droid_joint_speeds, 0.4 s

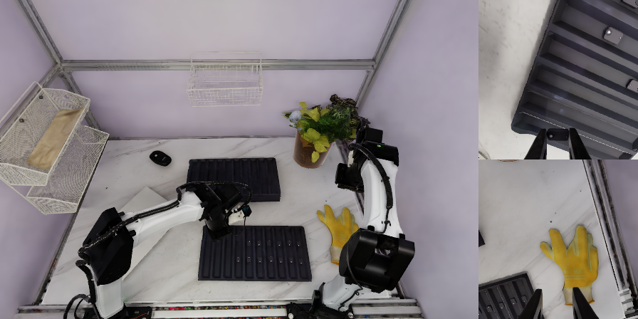R joints -19 92 94 -75 0 -1, 331 -410 212, 28 -9 -96, -30 -95 0, 27. L joints -52 110 87 -60 0 17, 243 -1 76, 8 -9 -99, -93 -36 -4, 17. Camera -121 -55 905, 63 -2 -77, -2 -100 0

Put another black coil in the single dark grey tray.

[0.00, 0.00, 0.00, 0.00, 0.00, 0.00, 0.71, -0.19, 0.47, 0.51, -0.17, 0.00, 0.37, 0.98]
